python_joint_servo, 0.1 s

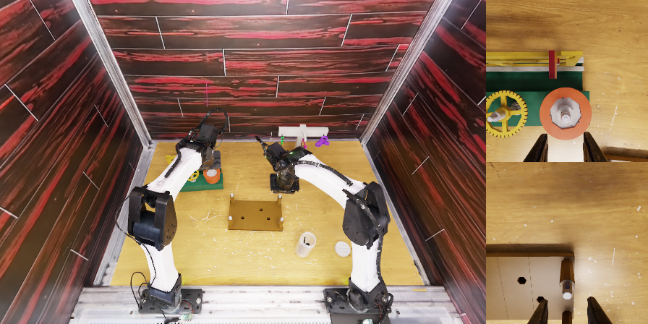R joints 34 115 99 -67 5 35, 353 -82 120, 17 0 -99, -3 -100 -1, 34. L joints -16 108 94 -49 -9 -18, 455 202 166, 49 3 -87, 7 -100 1, 27. Camera -124 62 885, 63 0 -77, 0 -100 -1
right.servo_j([0.600, 2.010, 1.735, -1.166, 0.088, 0.614])
right.gripper.move(0.034)
left.servo_j([-0.283, 1.886, 1.649, -0.852, -0.157, -0.319])
left.gripper.move(0.027)

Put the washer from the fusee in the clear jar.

right.servo_j([0.601, 2.010, 1.674, -1.107, 0.087, 0.615])
right.gripper.move(0.035)
left.servo_j([-0.283, 1.884, 1.646, -0.853, -0.156, -0.317])
left.gripper.move(0.028)
